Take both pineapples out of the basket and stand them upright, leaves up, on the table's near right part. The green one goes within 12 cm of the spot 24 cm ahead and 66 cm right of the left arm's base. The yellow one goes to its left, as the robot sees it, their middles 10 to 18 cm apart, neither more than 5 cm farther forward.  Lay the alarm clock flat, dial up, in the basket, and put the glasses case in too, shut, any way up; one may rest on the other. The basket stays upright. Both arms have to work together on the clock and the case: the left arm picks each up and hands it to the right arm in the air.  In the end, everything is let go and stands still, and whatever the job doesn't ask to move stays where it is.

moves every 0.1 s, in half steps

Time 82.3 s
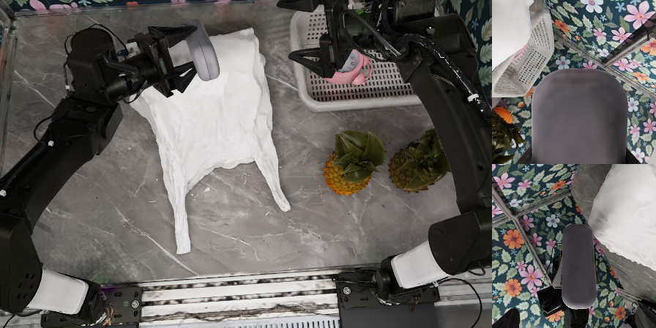C572 R514638352415542532526586455089 L478654357580518557484415549061

R466464462517480517500 L550422503535518480490
R472462466515480515500 L544418500535516482490
R476464469515482515500 L538414498535516484490
R480466469513484513500 L536414496535516484490
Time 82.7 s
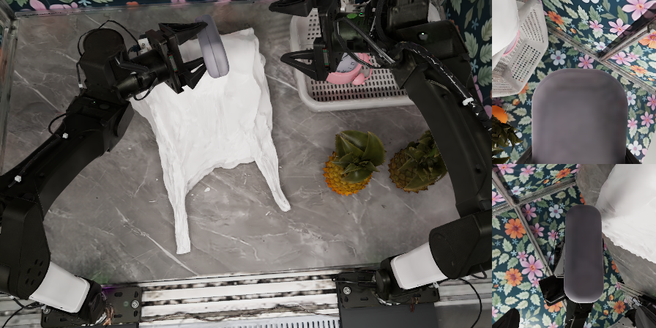C572 R511637350412538528525588459089 L483653359582512556481413546061

R478470469513484513500 L534418496533516484490
R478468467513484513500 L534424494531516486490
R482470469511484513500 L532426492529514486490
R486470471511486511500 L527426487527514487490
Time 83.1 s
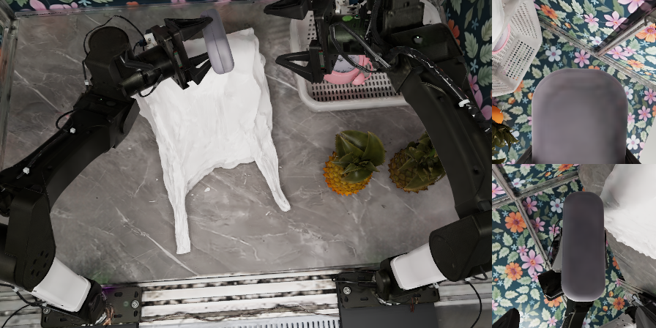C572 R509637349410536526524589461089 L485652360583508554480412544061

R489470473511488511500 L523428485527512489490
R491472475510490509500 L519430487527512489490
R491474475510490509500 L519432487525512489490
R491474475510490509500 L519432487525512491490
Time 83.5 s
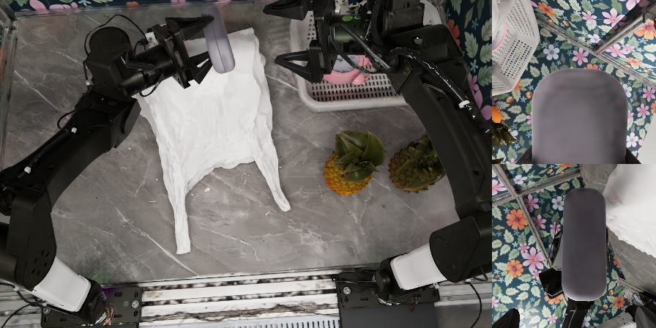C572 R508636348410535526524589462089 L485651360584507554479412543061

R493476478508492506500 L519434485525512491490
R495482486506494504500 L515440487523510491490
R496494494 L509456488516506493490
R498502500 L502474492510504497490
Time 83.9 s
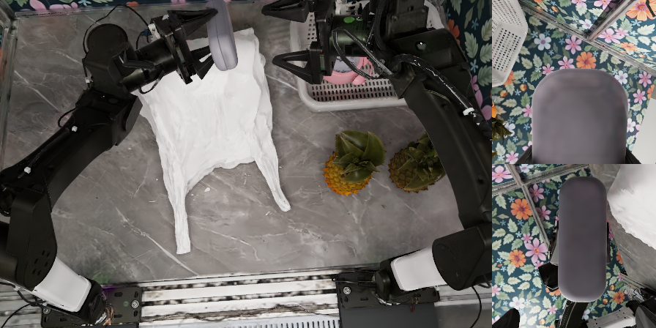C572 R507633345408531523522592467089 L488645359586500550478410537061

R500506502 L500484498506500498490
R500506502 L498490500
R502506502 L498494500
R502506502
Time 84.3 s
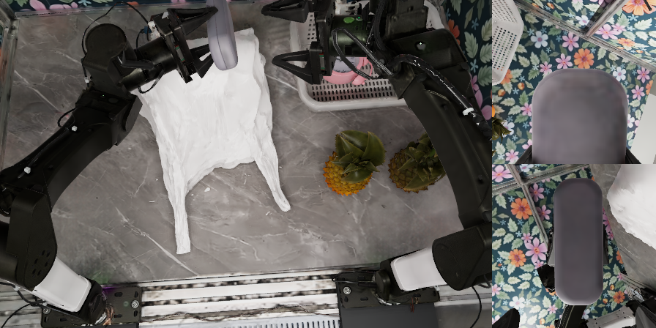C572 R507633345408531523522592467089 L488643359587498550478409535061

R500504502
R500504502
R502504502
R500504502
R500504502
R478510507498498496500
R455518512498496494500
R435524517498496494500
R435526525498498494500
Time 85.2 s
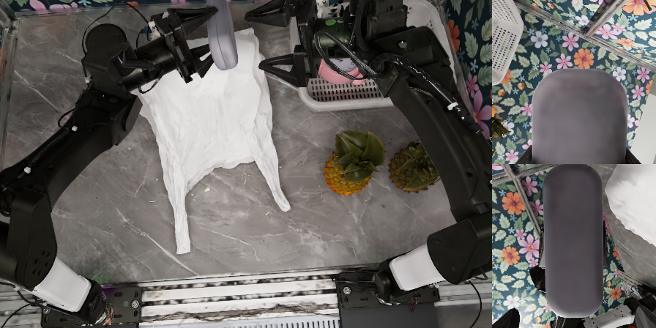C572 R501635344407532519525591466089 L488643359587498550478409535061

R448518527
R458506530504504496500
R466500528506506498500
R468498528506506500500
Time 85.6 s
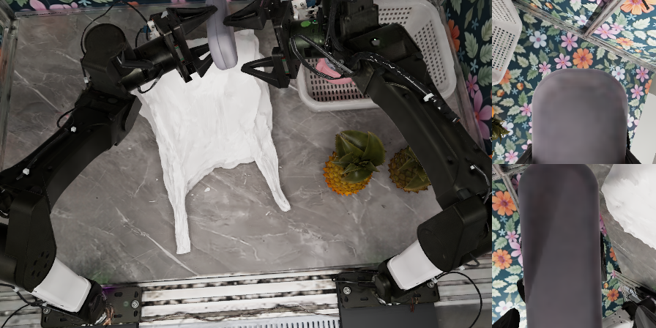C572 R493639345408535517528590466089 L488643359587498550477409534061

R473500525504506500500 L500506500
R479500525 L500504500
R481498525 L500504500
R483496523
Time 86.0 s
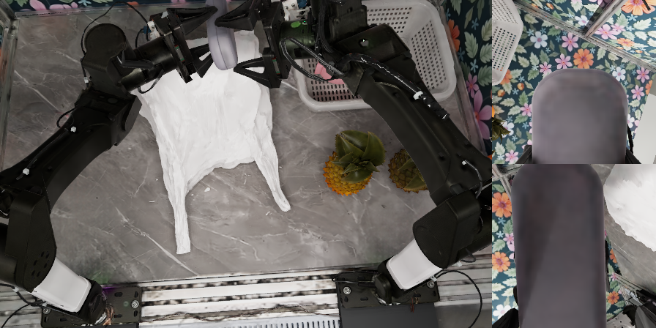C572 R490640346408536517529590466089 L488643359587498550478409535061

R481496523
R479498521
R485496521
R489494521
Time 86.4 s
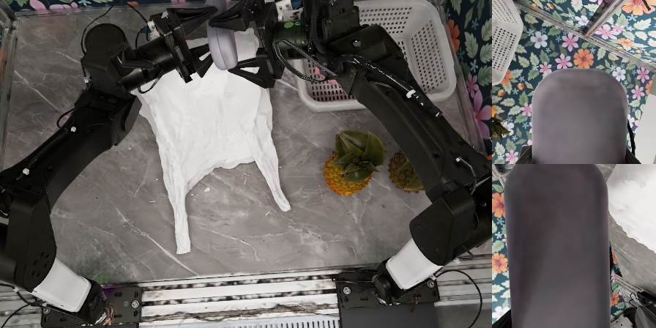C572 R488641347408536517529589466089 L488643359587498550478409535061

R495492520
R495490520
R495492518502504502460
R495492518502504502460
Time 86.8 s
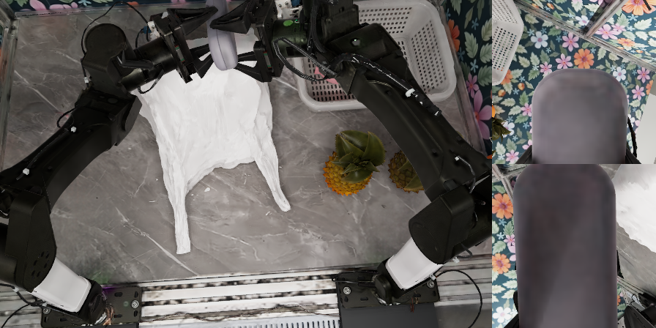C572 R487640348408535518528590467067 L488643359587498550478409535061

R497496514502502500460
R499502510500502500460
R500502508500502500460
R500500506500502500460 L502496500
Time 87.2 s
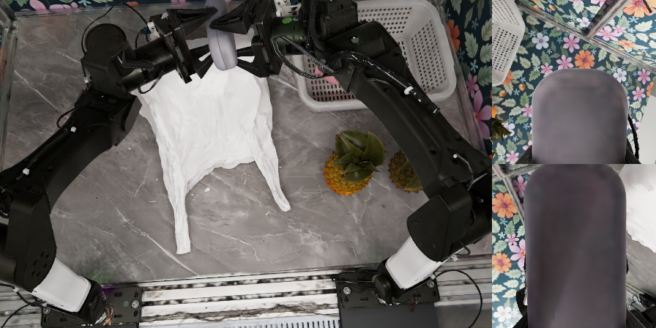C572 R487640348408535518528590467062 L488644359586499550478409535061

R500500506 L502496500
R502500506 L502496498
R502500504 L502496498
R502500504 L502496498
L502496498
L502496498
L502496498
L502496500
L502496500
L502496500
L502496500
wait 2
L502496500502502498528
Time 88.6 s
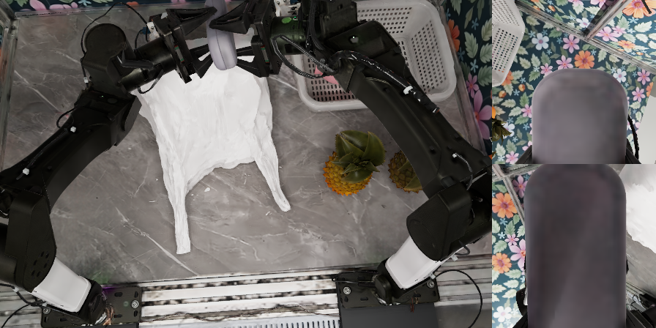C572 R487640349408535518528590467062 L488644359586499551478409535062

L502496500502502498528
L502498500502502500525
R499494490 L496514504494500504500
R499488484504494502490 L494520508492498504500
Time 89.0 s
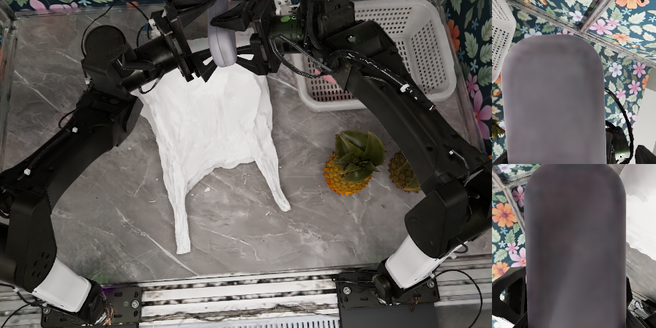C572 R487642351409537522528589464062 L489641358587494550476408532088

R499488486504494502490 L494520506492500504500
R501488486504494502490 L496520506492500504500
R501488486504494502490 L468520492492498504500
R501490488502494502490 L443518479494498504500
R501490488 L435514475
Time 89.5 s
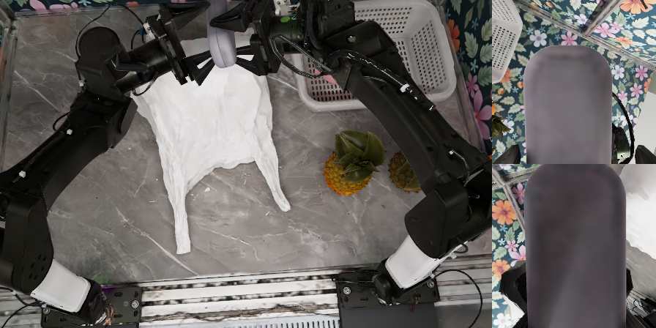C572 R487642350409536520528590465062 L484643357586497550477409534088

R525488487504496494490 L425506476498494502507
R547486486505496488490 L425504482500492500507
R561484483507496482490 L417510488498490500500
R579484492507498478490 L412512501498486500500
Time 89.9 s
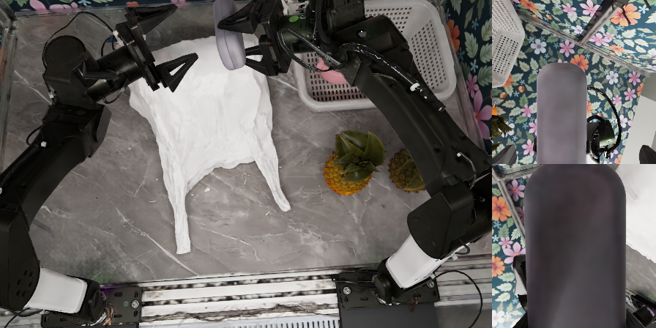C572 R492641349410540519533589469062 L471643356584498555476409534094

R585494493507496476490 L413506513500484500500
R587506493505496474490 L415504519502482500500
R567516490501494478490 L437504513502486500500
R568530494499494476490 L466504504502492500500
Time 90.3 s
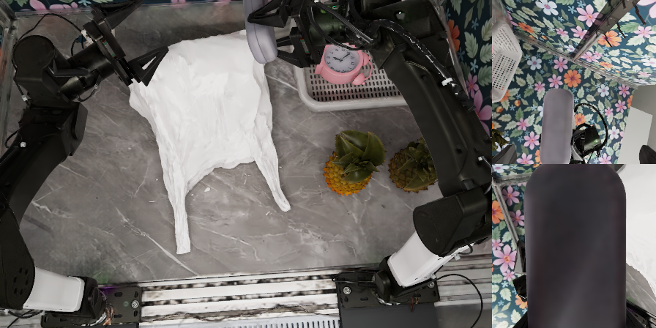C572 R504638350414547522542588475062 L459643360578499562473409532094

R572540502499494474490 L488504495
R583550512500494470490 L496504492
R563552513495496476490 L496504494
R565562514491496474490 L496504494
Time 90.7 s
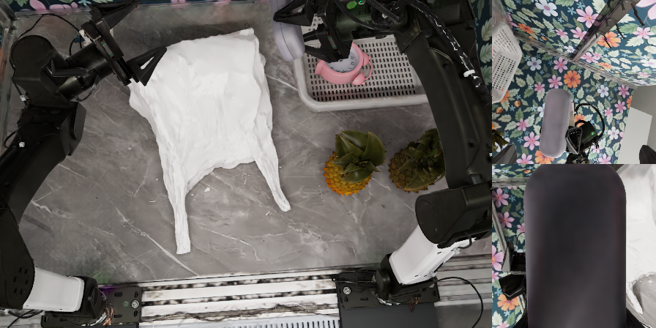C572 R514639352418553523549585481062 L458643360578499562473409532094

R569568514492496470490 L496504494
R583566520496496468490 L496502494
R571558518494498472490 L496498496
R571562512494498472490 L496494498
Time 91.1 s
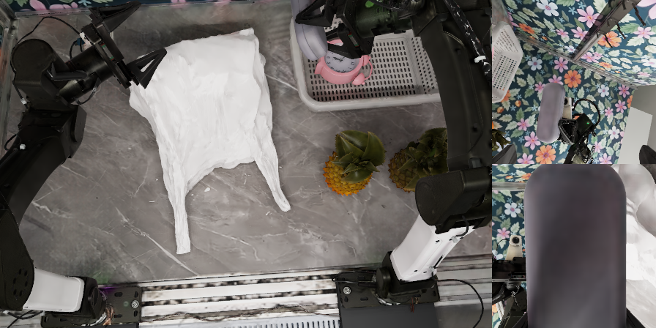C572 R525644356425562524560579485062 L458644359578498562473409531094

R573562512494496470490 L498496500
R585566517494496468490
R573558514491498474490
R573562512491498474490
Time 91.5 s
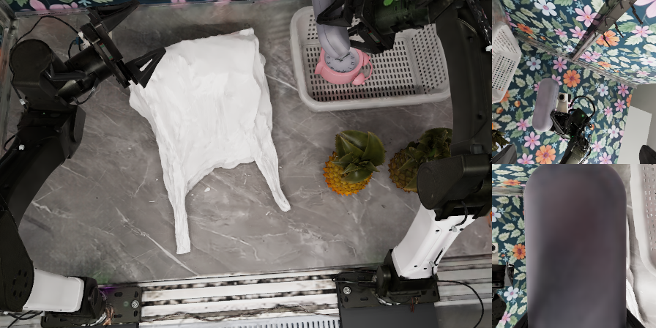C572 R536648359432569526569572489062 L458643359578498562473409531094

R574562508492496472490
R585562515494498470490
R572556510491498475490
R574562508489498473490
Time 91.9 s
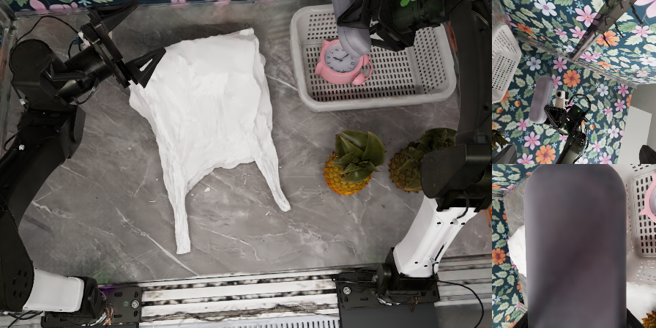C572 R546653363440575528577564493062 L458643359578498562473409531094

R576564510489498473490
R585566515492498470490
R572560508489500475490
R572564508489498475490
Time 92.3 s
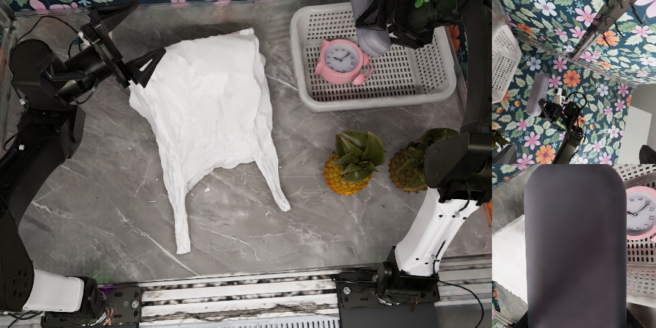C572 R556658366449580530583555496062 L458643359578498562473409531094

R570568510491498474490
R579576516492498472490
R565568512491500477490
R565578516491500475490
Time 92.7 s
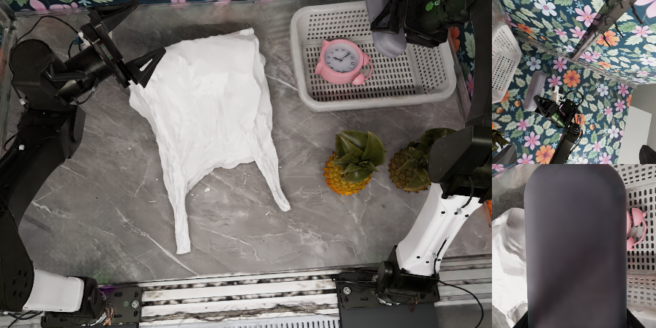C572 R565662368456584532589546499062 L458643359578498562473409531094

R567586518491500474490
R575596524494498472490
R563584519491500477490
R565588520493500476490
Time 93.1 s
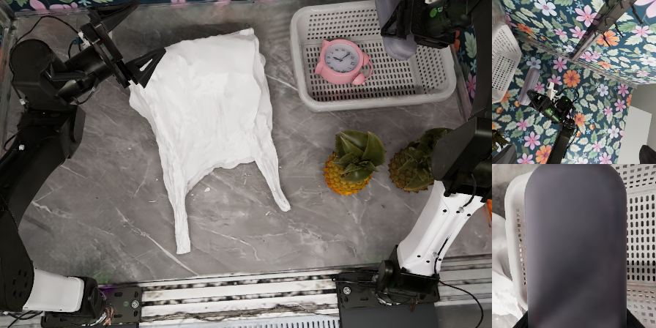C572 R573669372465588533593536502062 L458643359578498562473409531094

R565592522493500474490
R571600522496500472490
R561580517495502478490
R557588515495502476490
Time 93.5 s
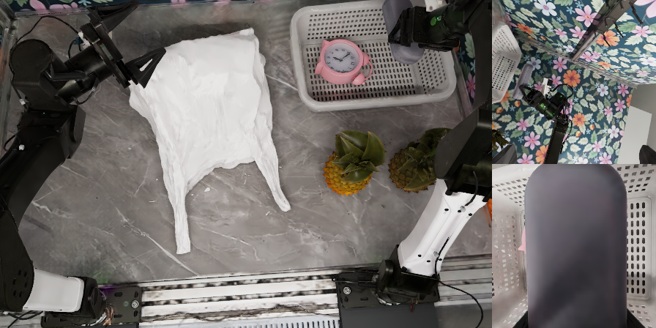C572 R580678375474590535596526504062 L458643359578498562473409531094

R551598515498502472490
R549610513498502470490
R542610508500502472490
R536598510503502472490
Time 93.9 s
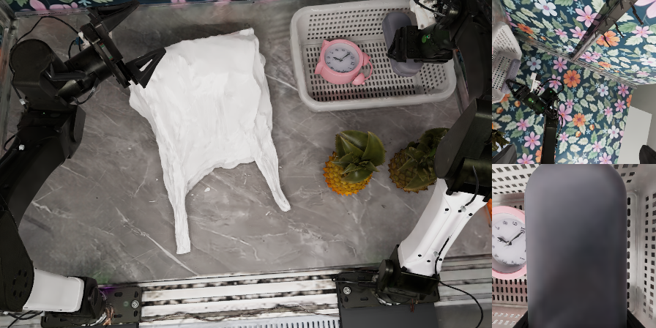C572 R585693376483592534599515506062 L458644359578498562473409531094

R527590511505502474490
R522564509505502478490
R520550509507504482490
R512546509505504486490
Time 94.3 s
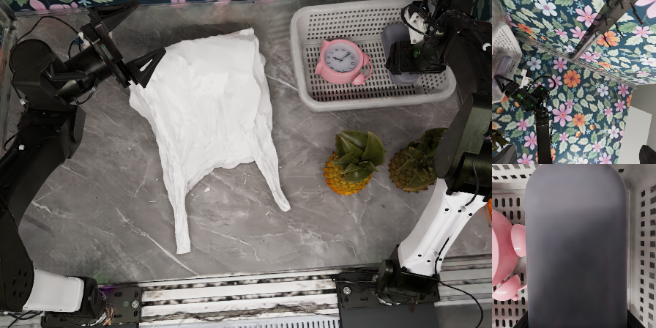C572 R589705377492592538600506507062 L458644359578498562473409531094

R508548500501504490490
R506544498498502492490
R504542496496504494490
R504544492494504494490
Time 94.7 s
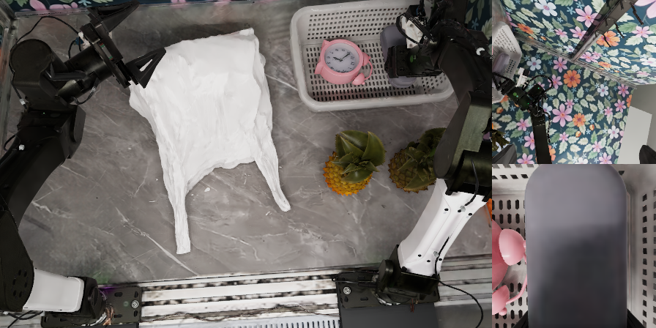C572 R589709378494591541600503507062 L458644359578498562473409531094

R503546490492504494490
R503548488490504495490
R503550486490504495490
R503554486490504495490
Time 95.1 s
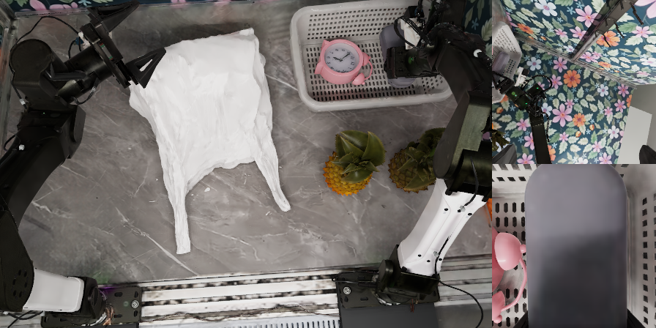C572 R589710379495590543600502507062 L458644359578498562473409531094

R503554482488504497490
R503548482486504497490
R503544484486504497490
R503544484486504497490
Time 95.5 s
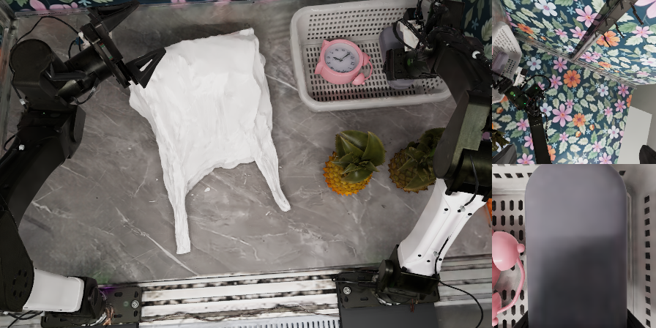C572 R589711379495590543600501508062 L458644359578498562473409531094

R501544484486504497490
R501542484486504497490
R501536484488504497490
R501524486492504500490
